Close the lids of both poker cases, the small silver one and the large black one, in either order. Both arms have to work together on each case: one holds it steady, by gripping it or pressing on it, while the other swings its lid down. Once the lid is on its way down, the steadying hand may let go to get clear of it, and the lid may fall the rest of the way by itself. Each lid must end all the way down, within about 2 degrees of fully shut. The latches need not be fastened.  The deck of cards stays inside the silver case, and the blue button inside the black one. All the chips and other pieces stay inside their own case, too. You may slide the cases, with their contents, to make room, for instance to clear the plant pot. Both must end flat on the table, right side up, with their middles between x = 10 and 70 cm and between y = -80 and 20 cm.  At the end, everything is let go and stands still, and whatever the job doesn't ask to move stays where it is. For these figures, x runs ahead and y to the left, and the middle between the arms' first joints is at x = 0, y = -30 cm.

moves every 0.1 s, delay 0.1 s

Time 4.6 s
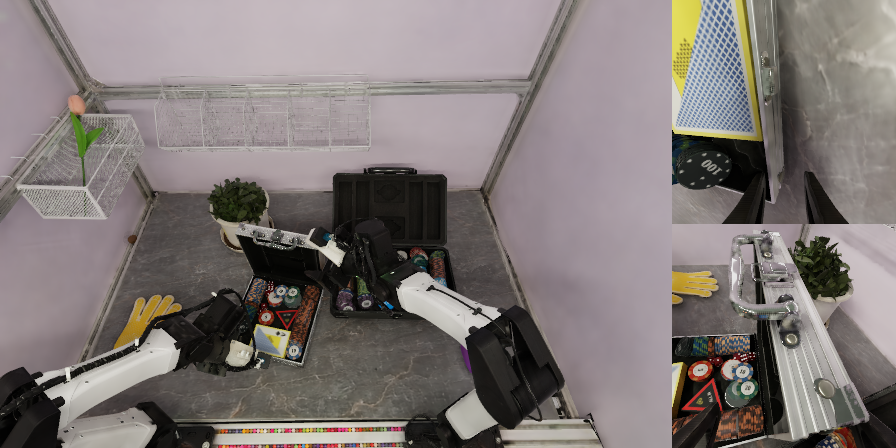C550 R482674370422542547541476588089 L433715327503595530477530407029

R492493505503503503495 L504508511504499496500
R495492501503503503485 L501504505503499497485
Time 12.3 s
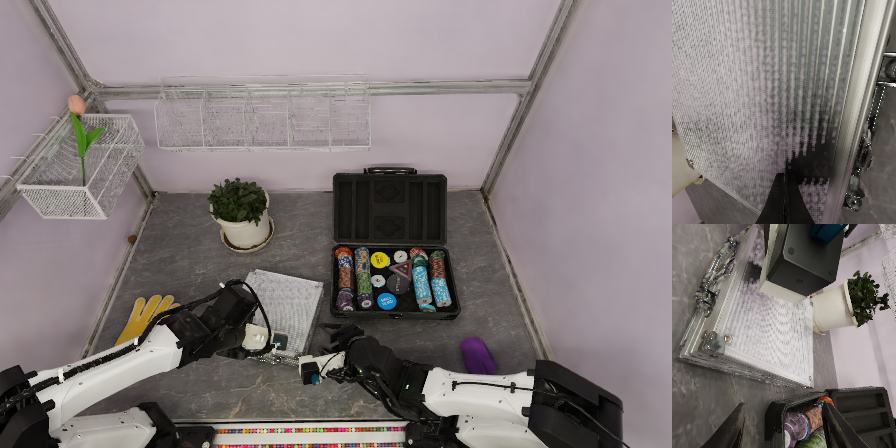C550 R487693328431538561504417556052 L446703336514588545482547413001

L497503496
L497503497
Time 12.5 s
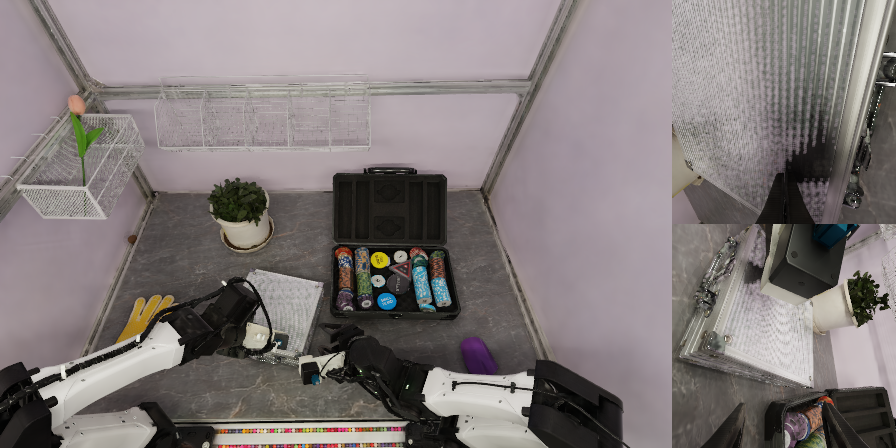C550 R487693328431538561504417556052 L445703335514589544482546413001

L498502498
L498502498
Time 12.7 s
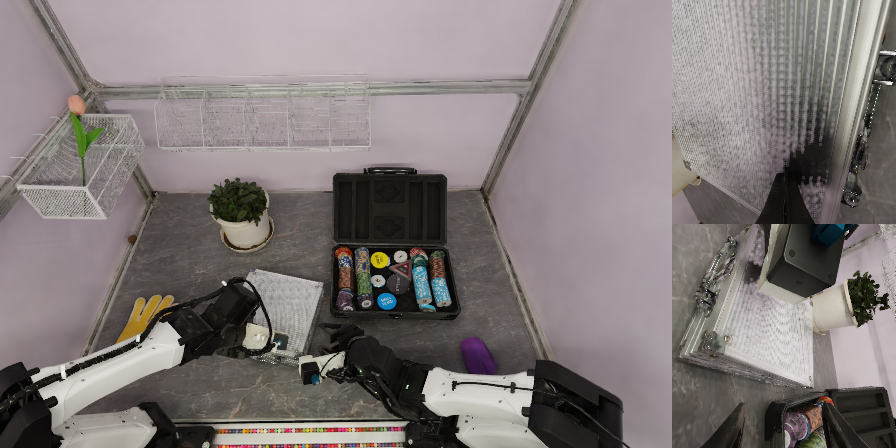C550 R487693328431538561504417556052 L445703335514589544482546413001

R497506496505494497500 L492493492497500502508
R495513493510489494500 L486483487496500503508
R492523488516482490500 L471480474494500504516
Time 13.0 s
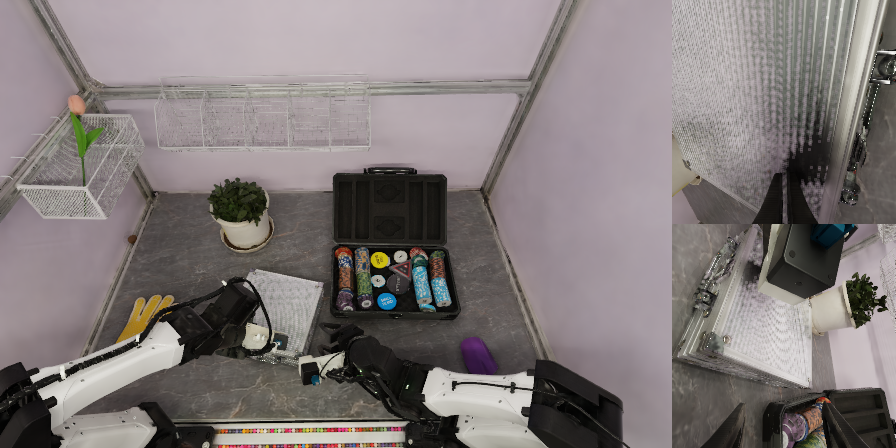C550 R486693328429536561502415553052 L444701334513590542481544412008

R489531485520477487500 L460481464494499505512
R484527486524474488500 L449493454492499506514
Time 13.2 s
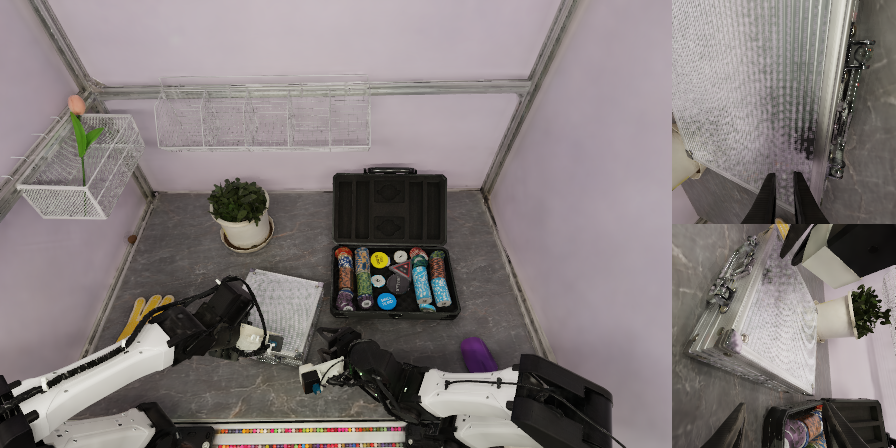C550 R486700325427539556489412546052 L440696331513590542482544412019

R478519488527471490500 L444506449490500508509
R478507494525475494500 L451523453488500509505
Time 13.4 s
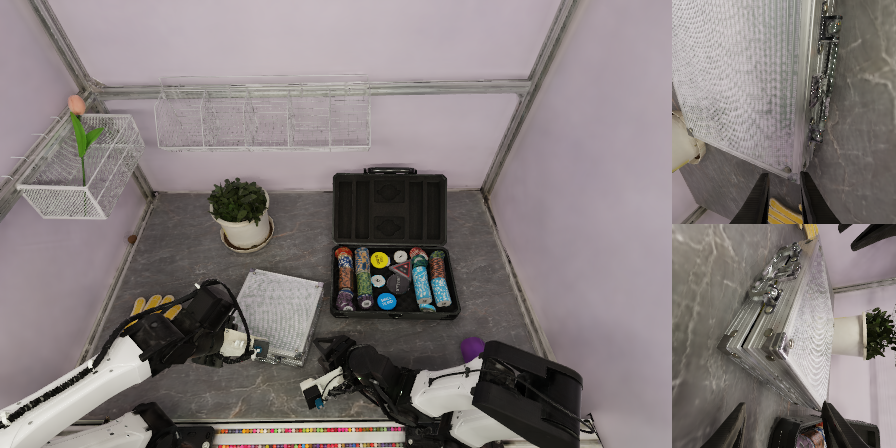C550 R484707323424541550475410535052 L433694325512590542483543411027

R479499498522478497500 L461532460488501509500
R485491499515485501500 L477527474491502507500
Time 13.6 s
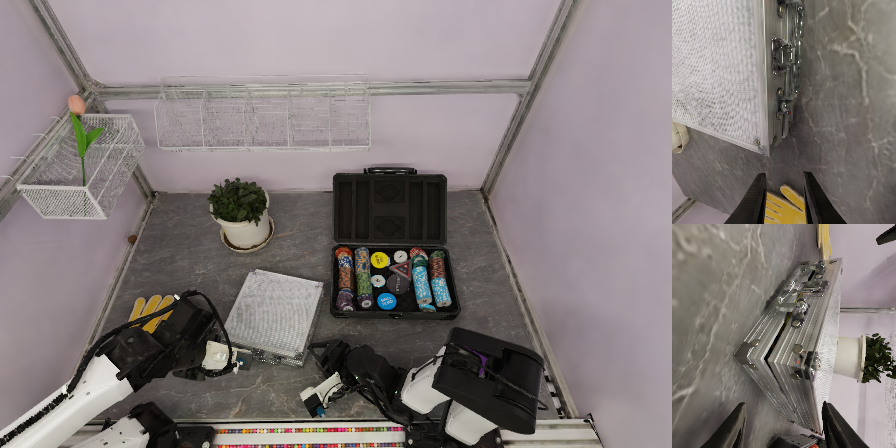C550 R481709322420539545468408523052 L427697319509592538482539410027

R489491499510490502500 L487518485494502505500
R494494498505494502500 L495508493497502502500
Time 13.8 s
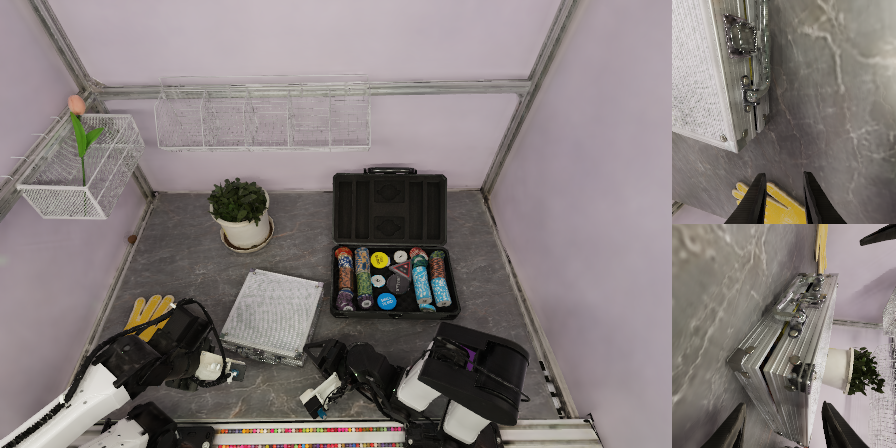C550 R479708323417535543468406515052 L424700316506594534480535408027

R497499498502496500500 L497505496
R499503499 L496505496
